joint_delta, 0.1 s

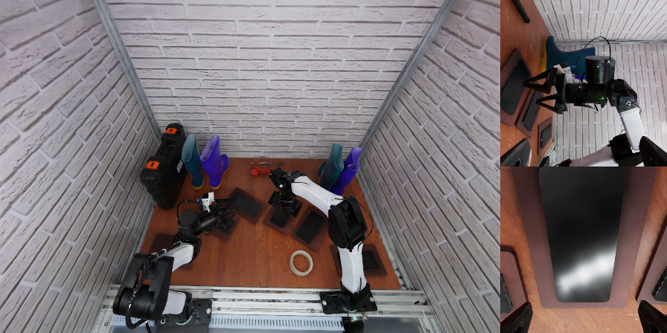R joints 28 122 100 -68 0 62, 364 -113 75, 0 0 -100, -57 -82 0, 93. L joints -11 84 24 60 50 -90, 320 114 211, 49 -87 1, 0 1 100, 93. Camera -78 74 936, 64 -4 -77, -6 -100 1

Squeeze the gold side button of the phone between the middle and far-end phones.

R503502499511498476501 L500500500500500500501
